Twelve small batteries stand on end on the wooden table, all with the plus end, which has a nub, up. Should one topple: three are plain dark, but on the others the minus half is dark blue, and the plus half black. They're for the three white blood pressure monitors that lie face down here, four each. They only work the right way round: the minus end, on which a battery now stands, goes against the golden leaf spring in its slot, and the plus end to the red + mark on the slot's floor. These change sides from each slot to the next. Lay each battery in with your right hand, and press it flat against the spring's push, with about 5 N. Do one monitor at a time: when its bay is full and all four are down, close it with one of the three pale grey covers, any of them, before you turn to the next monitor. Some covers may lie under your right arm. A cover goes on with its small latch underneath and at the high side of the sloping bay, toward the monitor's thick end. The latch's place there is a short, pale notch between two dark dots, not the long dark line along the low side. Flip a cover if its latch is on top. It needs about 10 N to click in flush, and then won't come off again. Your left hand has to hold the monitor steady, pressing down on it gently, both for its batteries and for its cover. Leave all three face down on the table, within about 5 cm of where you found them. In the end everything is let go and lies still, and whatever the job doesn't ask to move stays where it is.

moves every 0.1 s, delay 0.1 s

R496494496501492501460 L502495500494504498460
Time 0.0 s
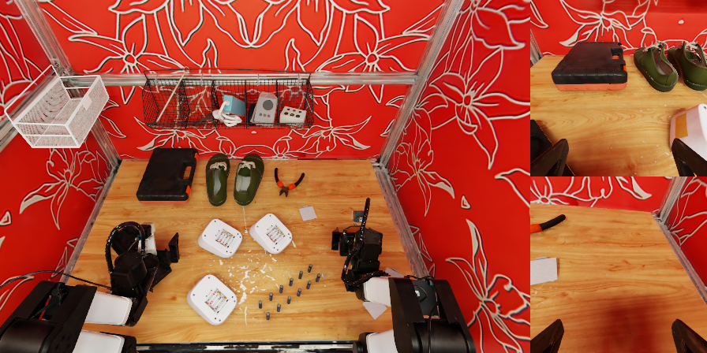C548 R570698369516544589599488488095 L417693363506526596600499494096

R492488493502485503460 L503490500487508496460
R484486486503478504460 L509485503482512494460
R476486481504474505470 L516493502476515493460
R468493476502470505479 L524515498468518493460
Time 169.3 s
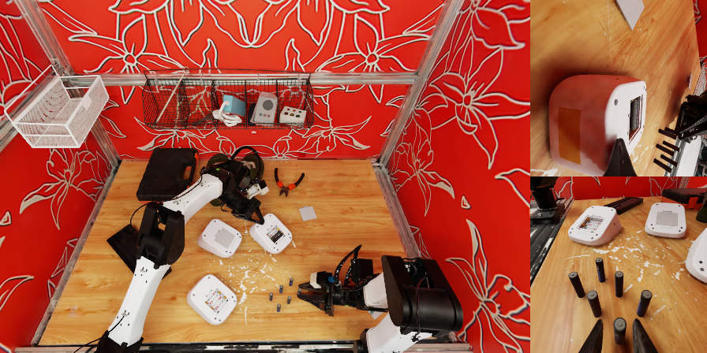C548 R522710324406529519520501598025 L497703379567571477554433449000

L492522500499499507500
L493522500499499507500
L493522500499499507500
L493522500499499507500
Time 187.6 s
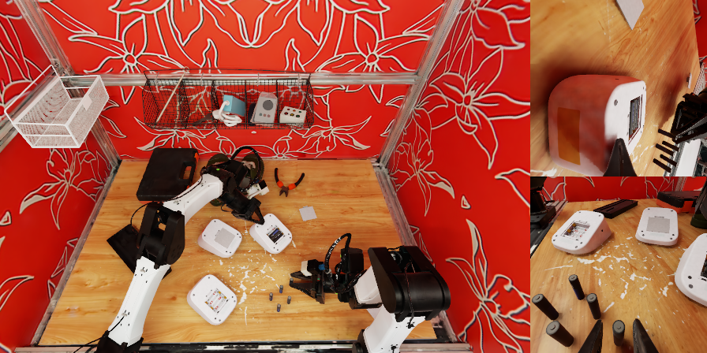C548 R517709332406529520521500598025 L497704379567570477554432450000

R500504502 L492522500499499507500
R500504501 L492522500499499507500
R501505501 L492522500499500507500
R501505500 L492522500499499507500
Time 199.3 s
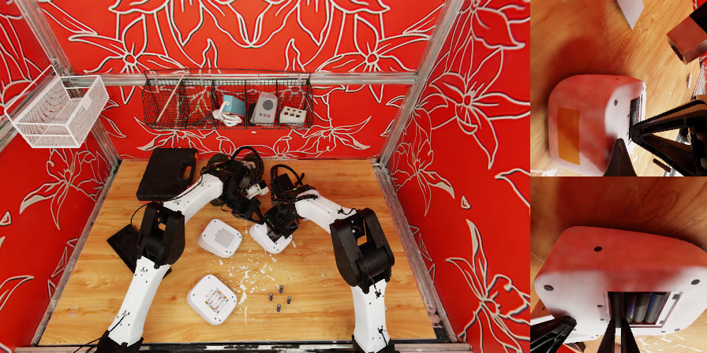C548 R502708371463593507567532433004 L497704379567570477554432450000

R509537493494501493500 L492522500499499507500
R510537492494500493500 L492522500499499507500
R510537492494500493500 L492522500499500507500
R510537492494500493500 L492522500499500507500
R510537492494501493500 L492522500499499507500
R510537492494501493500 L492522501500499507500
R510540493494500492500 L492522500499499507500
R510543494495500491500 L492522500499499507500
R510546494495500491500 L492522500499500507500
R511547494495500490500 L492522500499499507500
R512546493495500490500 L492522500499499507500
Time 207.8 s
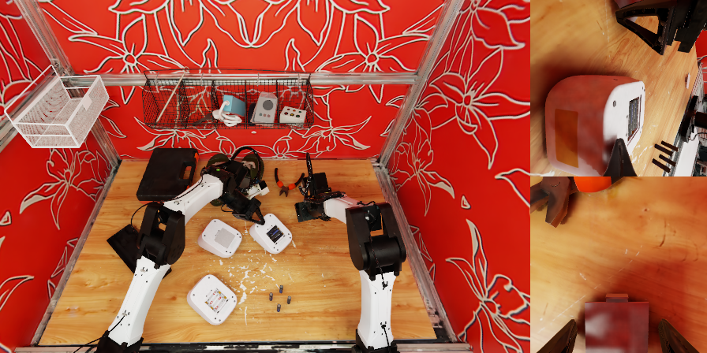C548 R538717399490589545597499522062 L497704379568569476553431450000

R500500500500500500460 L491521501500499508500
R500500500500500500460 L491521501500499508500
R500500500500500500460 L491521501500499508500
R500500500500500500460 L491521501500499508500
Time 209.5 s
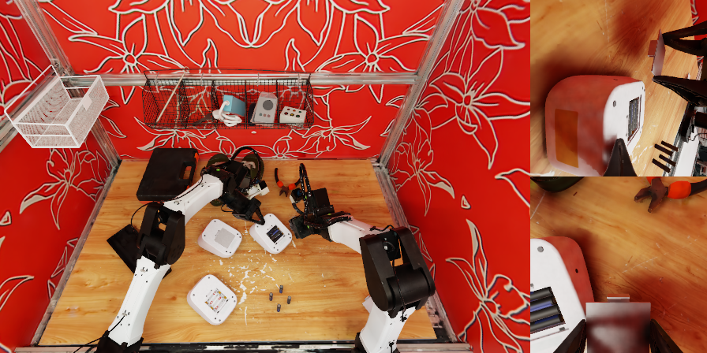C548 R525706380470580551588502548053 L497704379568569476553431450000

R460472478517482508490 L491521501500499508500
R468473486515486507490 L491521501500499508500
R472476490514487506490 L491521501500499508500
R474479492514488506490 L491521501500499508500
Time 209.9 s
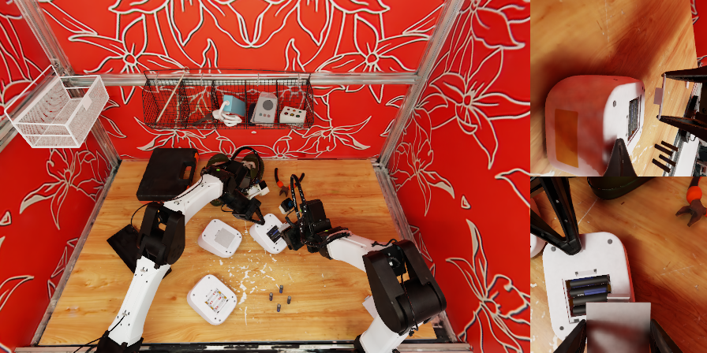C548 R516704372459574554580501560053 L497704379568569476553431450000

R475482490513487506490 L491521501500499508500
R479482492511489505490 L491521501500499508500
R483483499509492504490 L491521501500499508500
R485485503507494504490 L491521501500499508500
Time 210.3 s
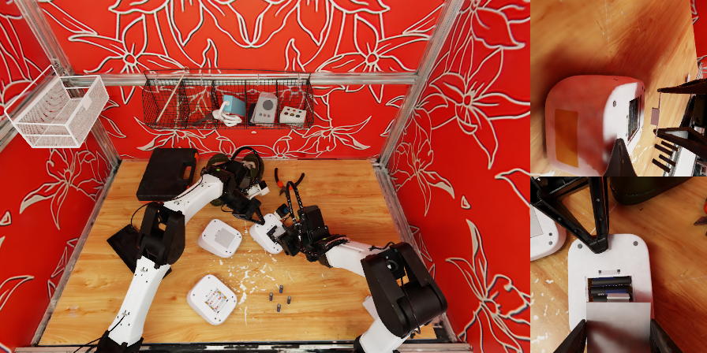C548 R512705369453570554575500566053 L497704379568569476553431450000

R486488503505495503490 L491521501500499508500
R487493503504495502490 L491521501500499508500
R488493503503495502490 L491521501500499508500
R488495504503496502490 L491521501500499508500
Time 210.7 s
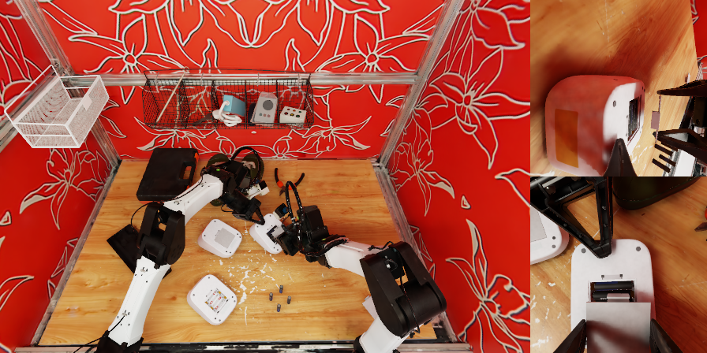C548 R511705369452569554575500566053 L497704379568569476553431450000

R487493505503496502490 L491521501500499508500
R487492506504496502490 L491521501500499508500
R487490506504496502490 L491521501500499508500
R488487505505496503490 L491521501500499508500
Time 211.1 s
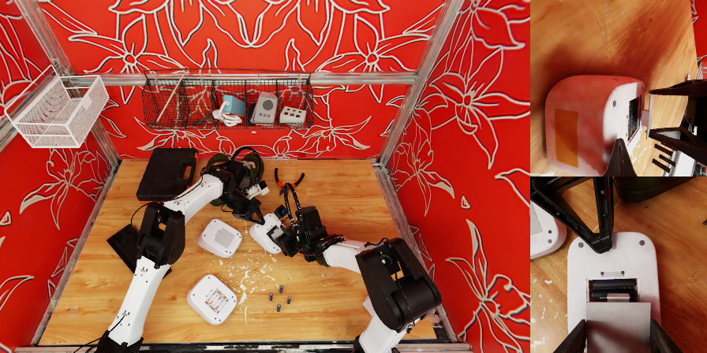C548 R510707369453571552574500567053 L497704379568569476553431450000

R488486505505496503490 L491521501500499508500
R488486505505496503490 L491521501500499508500
R488486505505496503490 L491521501500499508500
R490487504505496502490 L491521501500499508500
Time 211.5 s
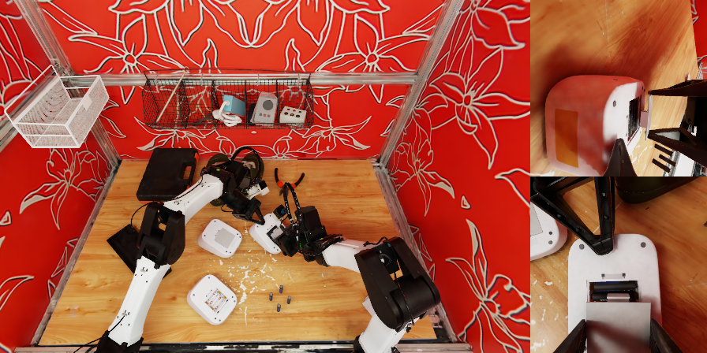C548 R510707369452570552574500567053 L497704379568569476553431450000

R493491503503497501490 L491521501500499508500
R497495501 L491521501500499508500
R499496500 L491521501500499508500
L491521501500499508500
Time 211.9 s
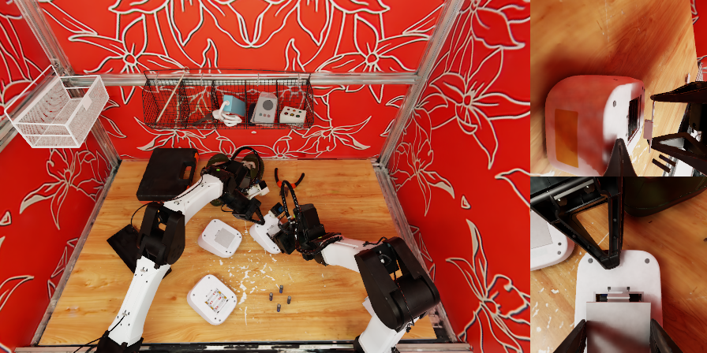C548 R507704370449568553572499570053 L497704379568569476553431450000

L491521501500499508500
L491521501500499508500
R500502500 L491521501500499508500
R500505501499501500490 L491521501500499508500
R500505501 L491521501500499508500
R500508502498501499490 L491521501500499508500
R499511503497501499490 L491521501500499508500
R499511503497501499490 L491522500500499508500
R499514502497501499490 L491521501500499508500
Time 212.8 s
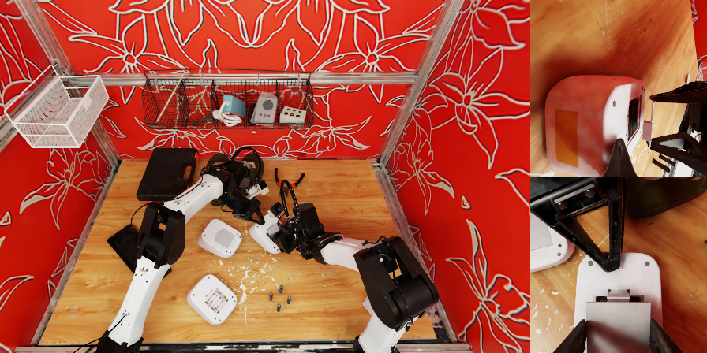C548 R507704371449568553572499570053 L497704379568569476553431450000

R500514501496500499490 L491521501500499508500
R500512501497500499490 L491521501500499508500
R500509501 L491521501500499508500
R501508500 L491521501500499508500
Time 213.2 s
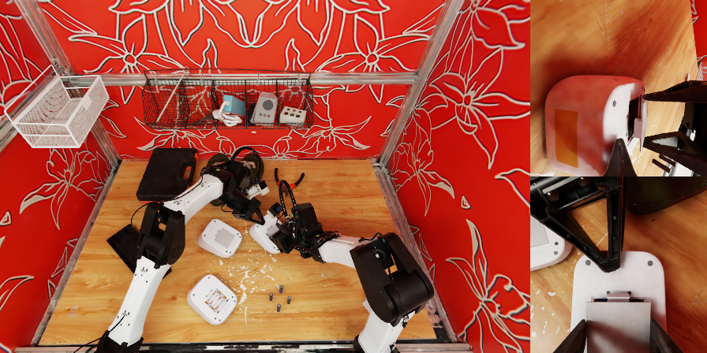C548 R506706372449569552571500570053 L497704379568569476553431450000

R501508500 L491521501500499508500
R501508500 L491521501500499508500
R501507500 L491521501500499508500
R501504500 L491521501500499508500
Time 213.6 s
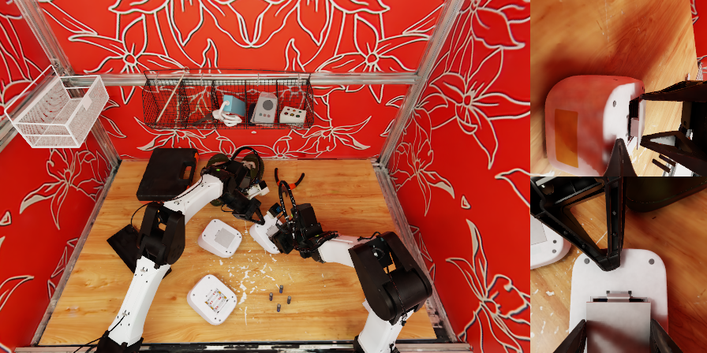C548 R506708372450570551571500570053 L497704379568569476553431450000

R501503499 L491521501500499508500
R501502499 L491521501500499508500
R501502499 L491521501500499508500
R501502499 L491521501500499508500
R501502499 L491521501500499508500
R501502499 L491521501500499508500
R501502499 L491521501500499508500
R501502499 L491521501500499508500
R501502499 L491521501500499508500
R501502499 L491521501500499508500
R501501499 L491521501500499508500
L491521501500499508500
L491521501500499508500
L491521501500499508500
L491521501500499508500
L491521501500499508500
L491521501500499508500
L491521501500499508500
R501501499499501500517 L491521501500499508500
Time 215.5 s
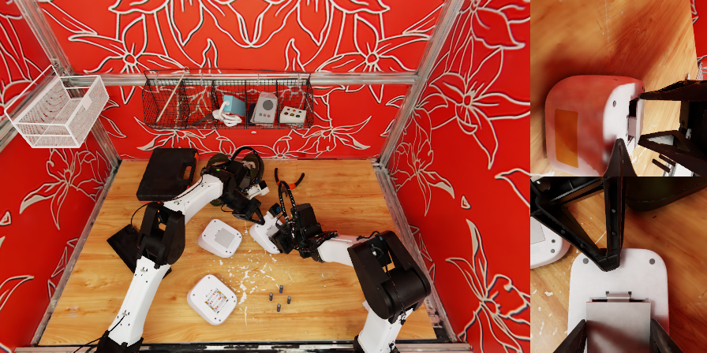C548 R506708372450570551571500570053 L497704379568569476553431450000

R501501499499501500517 L491521501500499508500
R501501499499501500516 L491521501500499508500
L491521501500499508500
L491521501500499508500
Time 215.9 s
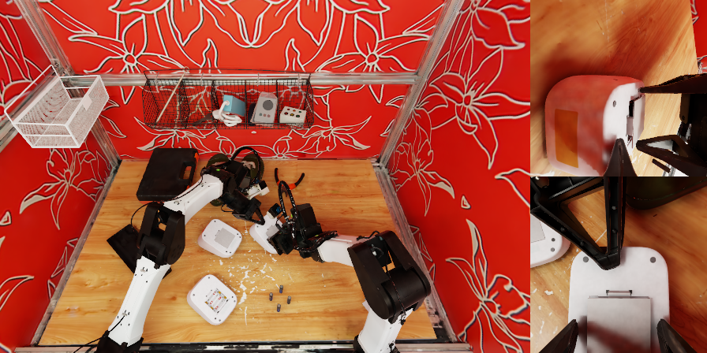C548 R506708371450570551571500570069 L497704379568569476553431450000

L491521501500499508500
L491521501500499508500
R502495499 L491521501500499508500
R503490498 L491521501500499508500
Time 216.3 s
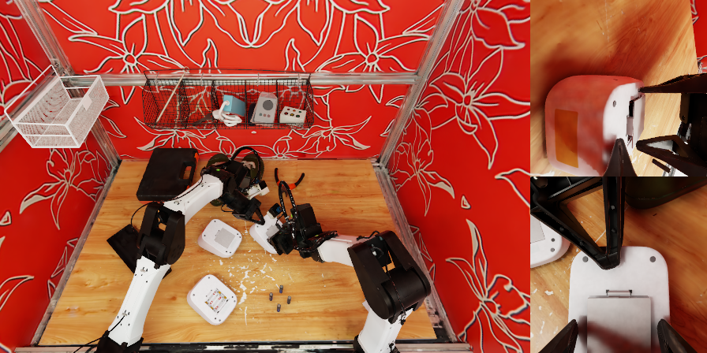C548 R506708371450570551572501570069 L497704379568569476553431450000

R500488501498500496500 L491521500500499508500
R496483506496501492500 L491521501500499508500
R495483508497501493500 L491521501500499508500
R495485507500500495500 L491521501500499508500
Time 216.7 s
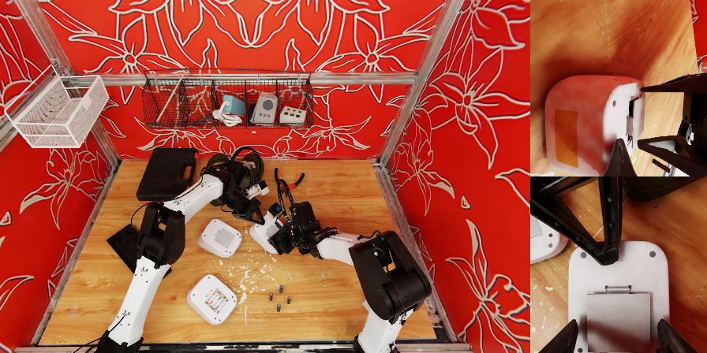C548 R507707372453574548572501569069 L497704379568569476553431450000

R499495500500500497500 L491521501500499508500
R501498498 L491521501500499508500
R499495501 L491521501500499508500
R498494501 L491521501500499508500
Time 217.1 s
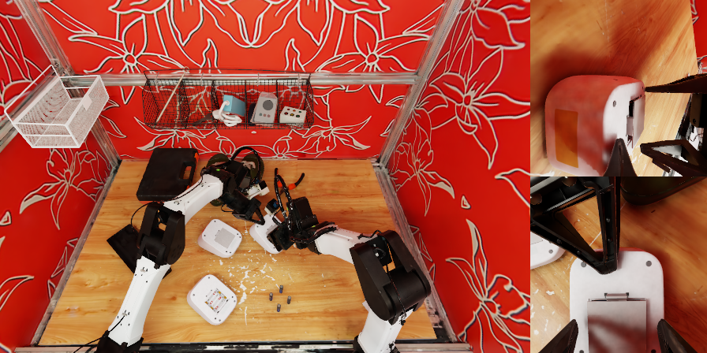C548 R506706372455576547573501569069 L497704379568569476553431450000

R498494502 L491521501500499508500
R497493502 L491521501500499508500
R498493503 L491521501500499508500
R498493503 L491521501500499508500
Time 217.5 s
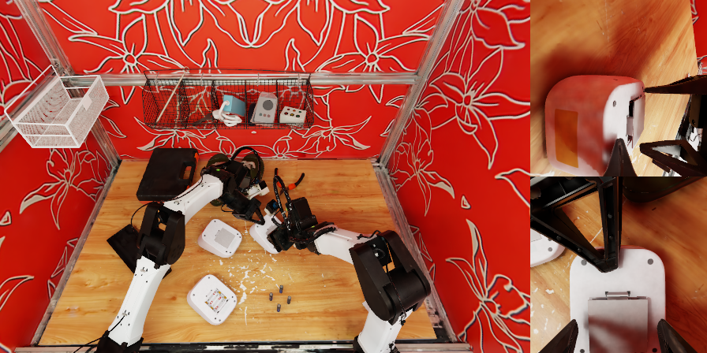C548 R506707372456577547573500569069 L497704379568569476553431450000

R498493503 L491521500500499508500
R498493503 L491521501500499508500
R498494503 L490521501500499508500
R499496502 L491521501500499508500
L491521501500499508500
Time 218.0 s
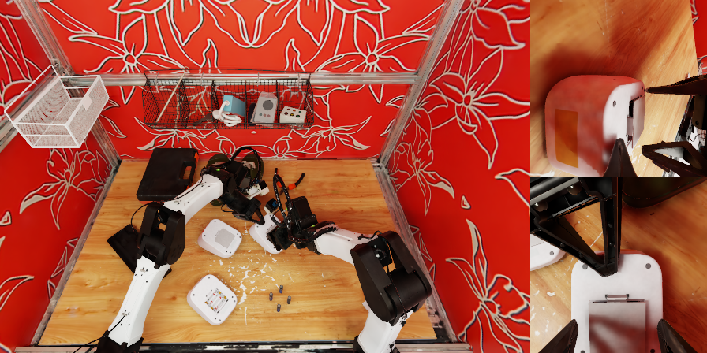C548 R506705372456576548573499569069 L497704379568569476553431450000

L491521500500499508500
L491521501500499508500
R499500500500500500460 L491521501500499508500
R499500500500500500460 L491521501500499508500
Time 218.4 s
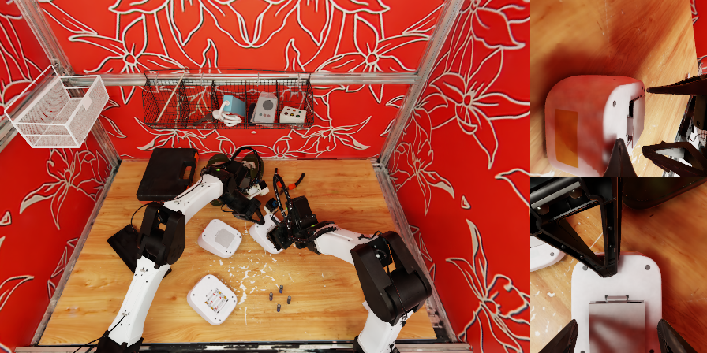C548 R506705373456576548573499569060 L497704379568569476553431450000

R498502500499500500472 L491521501500499508500
R498505501499500499493 L491521500500499508500
R498508502 L491521501500499508500
R498512502497500499500 L491521501500499508500
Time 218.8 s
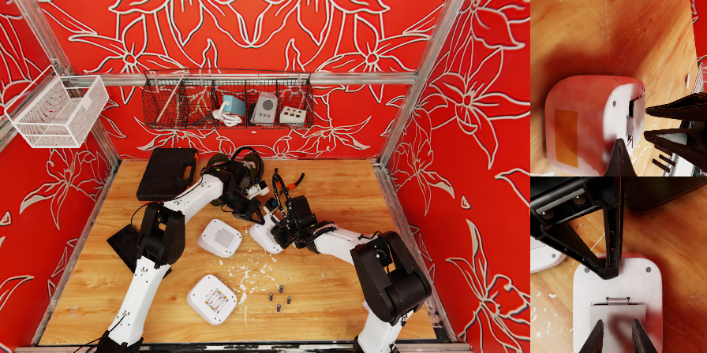C548 R505704373455575548572499569024 L497704379568569476553431450000

R500518499495500498500 L491521500500499508500
R501524497493500497500 L491521501500499508500
R504532489490500495500 L491521501500499508500
R507537485488500494500 L491521501500499508500
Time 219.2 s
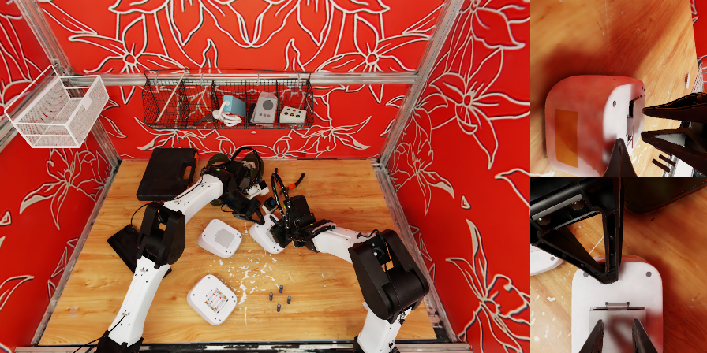C548 R505705373456576547572499569024 L497704379568569476553431450000

R506532486490500495500 L491521501500499508500
R508535483488500494500 L491521500500499508500
R509540480487500493500 L491521501500499508500
R510543477486500492500 L491521501500499508500
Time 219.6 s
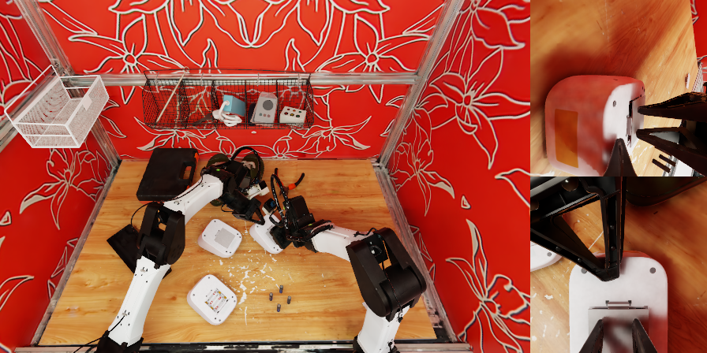C548 R505707373456577546572500569024 L497704379568569476553431450000

R511544476485500492500 L491521501500499508500
R512544474485500492500 L491521501500499508500
R513544473484500492500 L491521501500499508500
R513546471483500491500 L491521501500499508500
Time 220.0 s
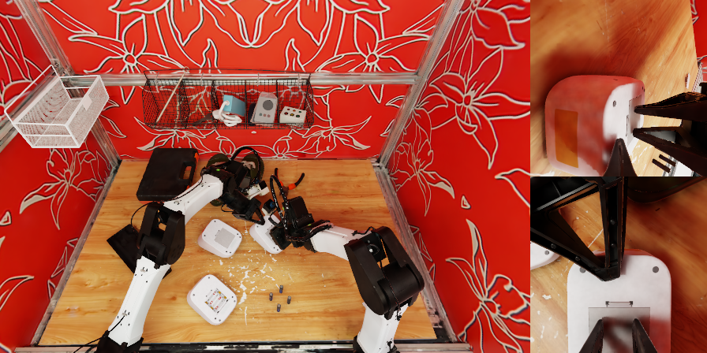C548 R505708373457578546572500569024 L497704379568569476553431450000

R514549470483500490500 L491521501500499508500
R515551468482500490500 L491521501500499508500
R515552467481500490500 L491521501500499508500
R515552467481500490500 L491521501500499508500
R515552467481500490500 L491521501500499508500
R515551467482500490500 L491521501500499508500
R515551467482500490500 L491521501500499508500
R515551467482500490500 L491521501500499508500
R515551467481500490500 L491521501500499508500
R515552466481500490500 L491521501500499508500
R515551467481500490500 L491521501500499508500
R511537475486500493500 L495509500500500504500
R508523484491500495500 L500496500500500500500
R505511491495500497500 L500493500
R502500498499500499500 L500490501
R502499498 L500489501
R502495498 L496481497499499500500
R503491498 L493474493499499500500
R504485490501496503500 L486470483498498500500
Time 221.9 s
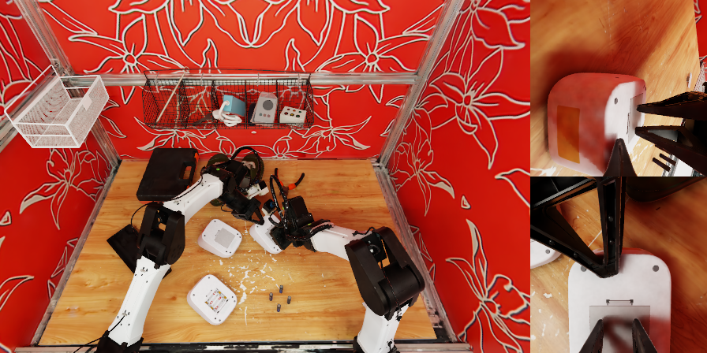C548 R505707373457578545572500569024 L496704379567571476554432451000

R505481482503491507500 L478466474497497500500
R507485468503486510500 L473462469498497499500
R508493458503483512500 L474458473500496497500
R508499453503482513500 L477457476503497495500
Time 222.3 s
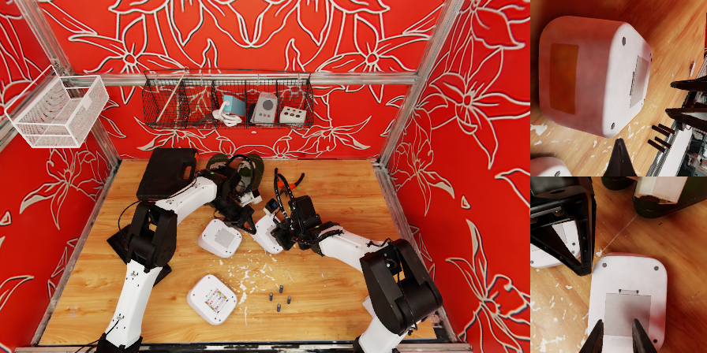C548 R506700367449573545566500575024 L488704369562573471560432458000

R506499452503480514500 L480458476504497494500
R504497452505480515500 L481461475504497493500
R503495453506479516500 L480464475504497493500
R502496451506479516500 L480466475504497493500
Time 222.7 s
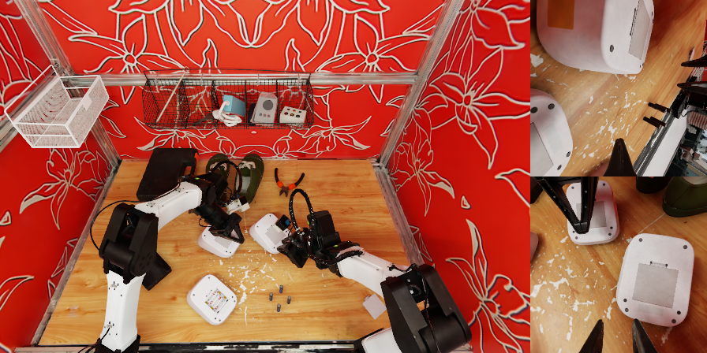C548 R510699353434565539553503585024 L479700358561573470563432463000

R502497450505479516500 L480466476504498493500
R503497449505479516500 L480467475504498493500
R503498447505478517500 L480469474503499493500
R504498446504478517500 L479471471502499494500
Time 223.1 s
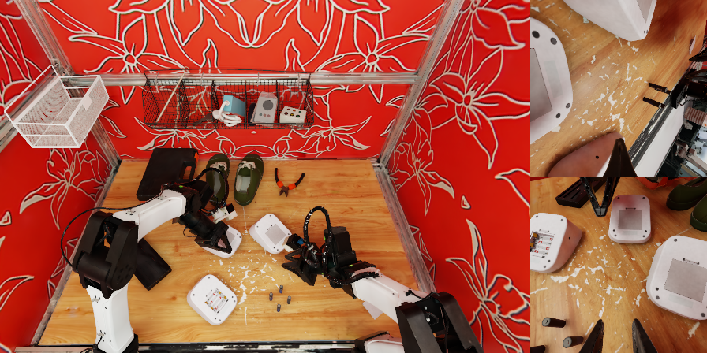C548 R512697340420552530537503593024 L470697349562573471565432467000

R504499445504478517500 L479472470502499494500
R504500447504478516500 L479473468502499494500
R503503447502478516500 L478474467502499494500
R501512459499483513500 L478476468501499495500
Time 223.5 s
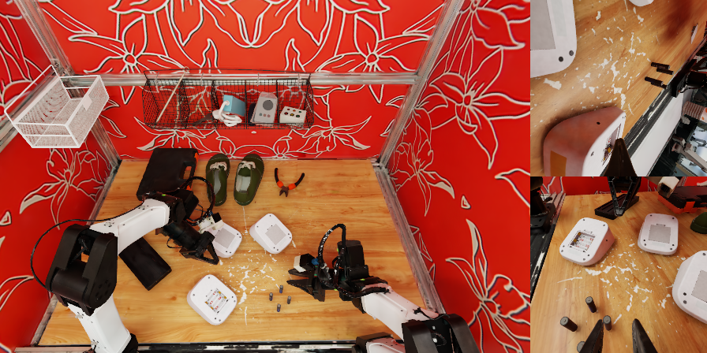C548 R514696328410539519520498598024 L461695339562572470566431471000

R500518469497488510500 L479478469501499495500
R499518478495493507500 L487479477502499495500
R500512486497496505500 L489482480502499495500
R500507490498498505500 L492484483502500495500
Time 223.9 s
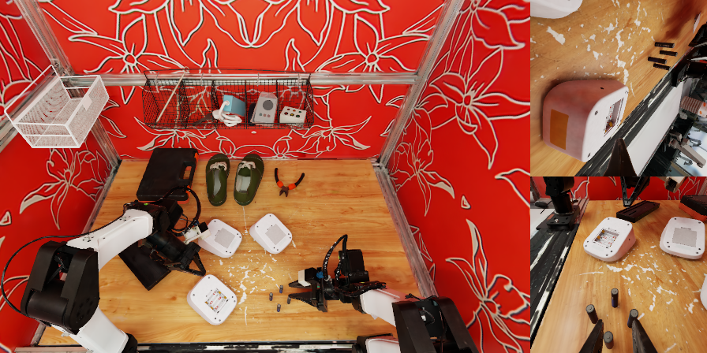C548 R514701321406534509509498600024 L454694330563572470567431474000

R500508490496498504500 L491486483501499495500
R501508489494499504500 L495485488502500495500
R501506489494499504500 L500488493503500495500
R501504489494499504500 L503491498504501495500
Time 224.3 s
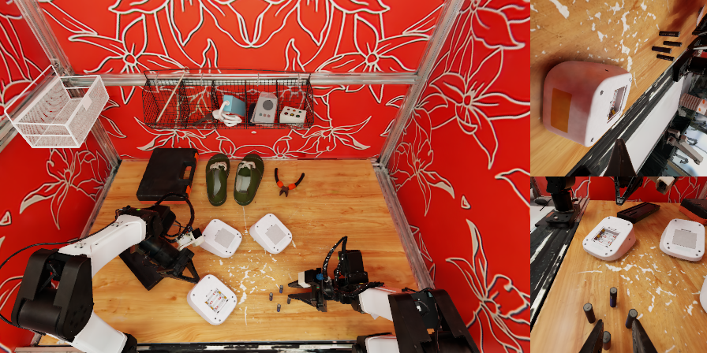C548 R514702322406533509508495600024 L450694326563571469568430477000

R501504488493499503500 L504494499504500495500
R501505488493499503500 L504495501505500495500
R501505488492499503500 L505494502505500494500
R501505489493499503500 L505494504505500494500
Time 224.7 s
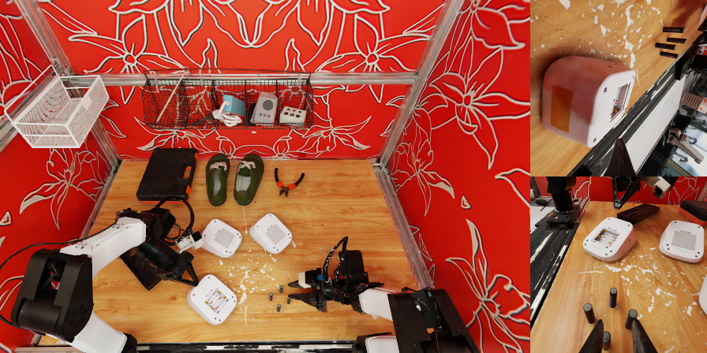C548 R514702321406532510508494600024 L450696325562571468568430477000

R500502493495499502500 L505495504505500494500
R500500496497500501500 L505494504505500495500
R500500498 L505493503504500495500
L505491504504500495500
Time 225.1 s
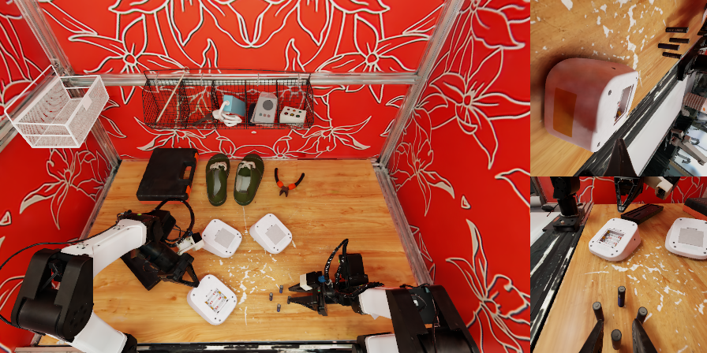C548 R514703319405530507507500600024 L450698325562572469568431476000

L505490503503500495500
L505490502503500495500
L505490502503500495500
L505490502503500495500
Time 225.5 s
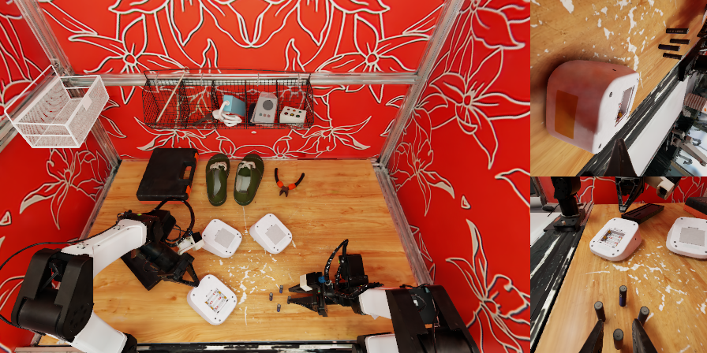C548 R514703319405530507507501600024 L450698325562572469568431475000

L505490502502499495500
L504490502502499496500
L503492502502499497500
L502494501
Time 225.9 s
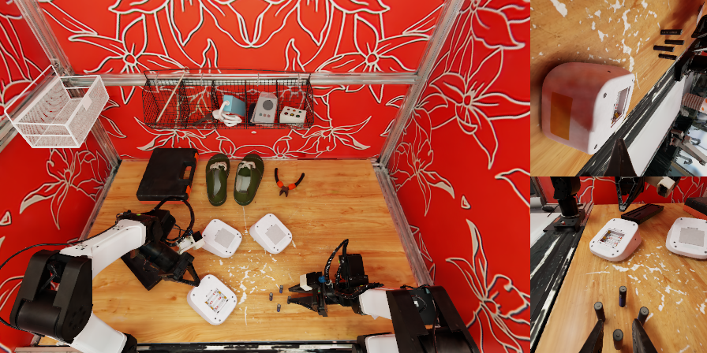C548 R514703319405530507508501600024 L451696325564570470566429474000

L501497501
hold
hold
hold
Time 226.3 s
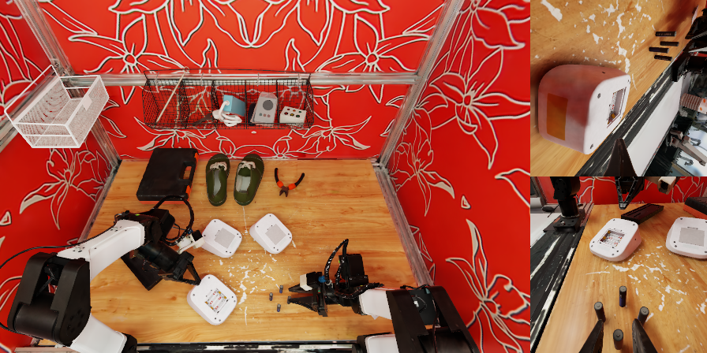C548 R514703319405530507508501600024 L451695325566570471565428474000

R500506500
R500511501
R500514501
R500513502
R499510504503500500500
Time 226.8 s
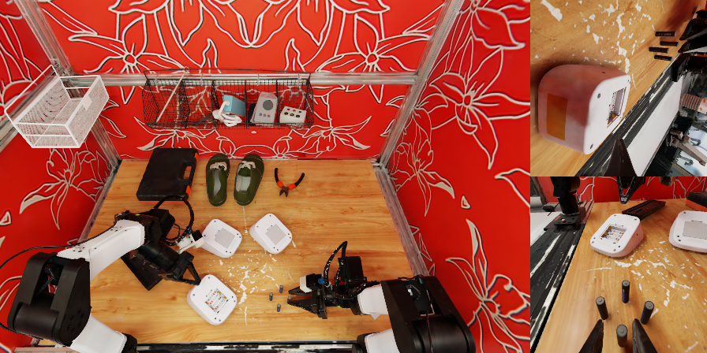C548 R514706318405530506508504600024 L451695325566570471565428474000

R499508505504500500500
R500507504503500500500
R500507504503500500500
R500508503
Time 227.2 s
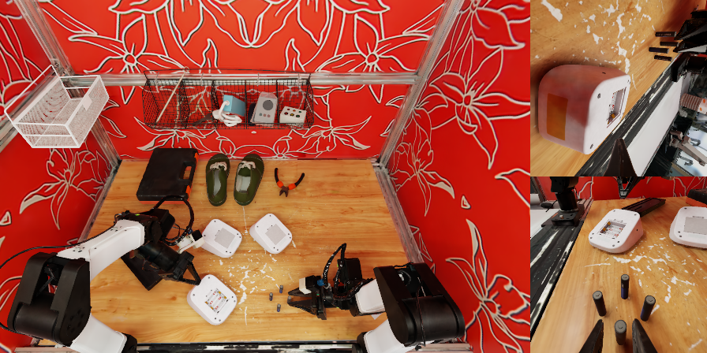C548 R514709318405530507508503600024 L451695326566570471565428474000

R500506502
R500503502
R499501503503499500500
R500501502
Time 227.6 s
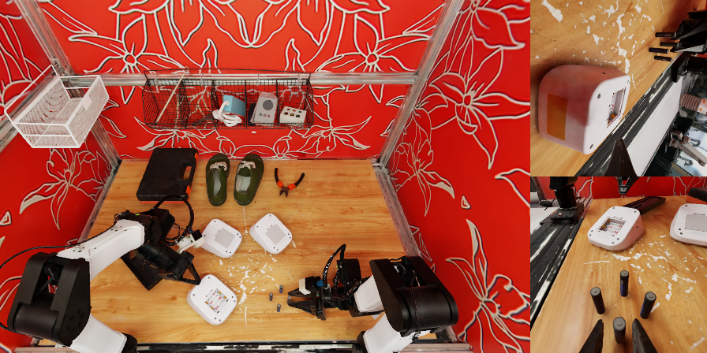C548 R514710318405530507508503600024 L451695326566570471565428474000

hold
hold
R500500502
R499499502
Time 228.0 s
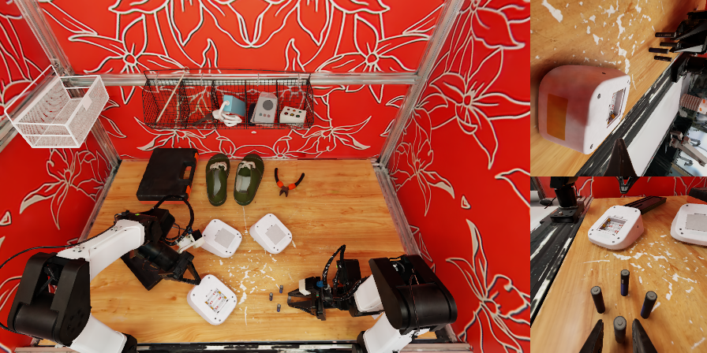C548 R514710318405530506507502600024 L451695326566570471565428474000

R499499502
hold
hold
hold
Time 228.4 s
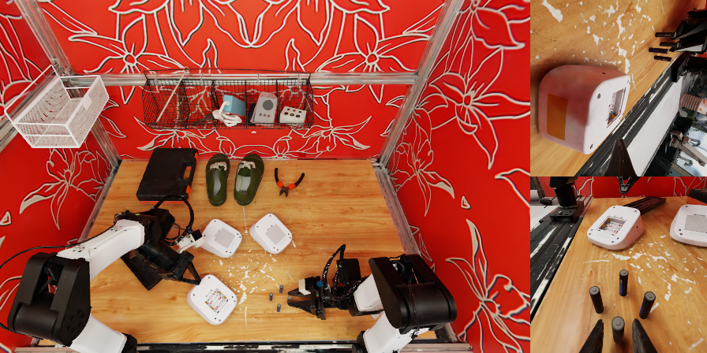C548 R514710319405530507507501600024 L451695326566570471565428474000

hold
hold
hold
R500500500500501500476
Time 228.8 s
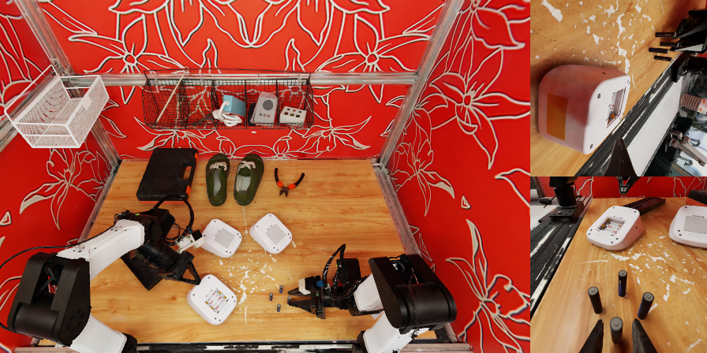C548 R514710319405530507507500600024 L451695326566570471565428474000

R500500500499501500476
R501501499499501500491
R501502498499500500492
R501502498499500500492
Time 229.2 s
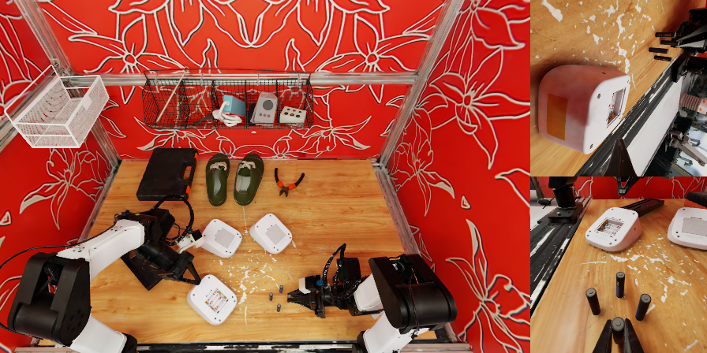C548 R514710319405530507508500600009 L451695326566570471565428474000

R500501497
R500490498 L500508500
R500480498 L500516499
R499474498505498493491 L500521499
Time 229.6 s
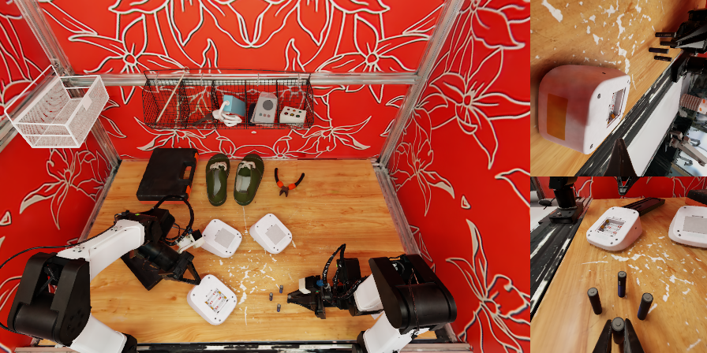C548 R514709319405530507508501600009 L451695326566570472565428474000

R498474499508495487491 L499525498
R495477498509494481491 L500523498
R491482493507493477491 L500519499
R486490489506494475491 L498517499500501501500
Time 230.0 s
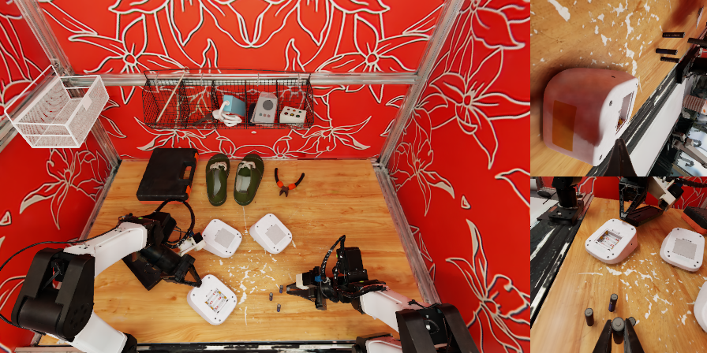C548 R512697321407537507502485599009 L451700326566570472565428474000

R483493491508495474491 L496518498499501503500
R481498495510497474491 L494519496499501505500
R479498500512499475491 L492519495499502506500
R478499504514500475491 L494515495499501505500
